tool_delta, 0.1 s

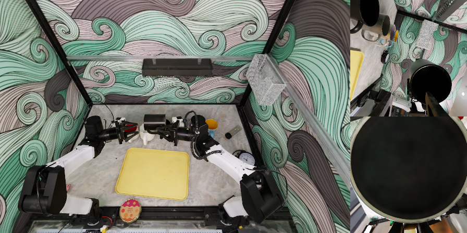R -73 594 419, -98 6 20, 1 96 -28, 15. L -194 650 470, 94 10 33, 1 -96 29, 47. Camera 898, 0 76 65, 100 0 0

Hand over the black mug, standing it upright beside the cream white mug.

R501503499499501501485 L501501501500501500501
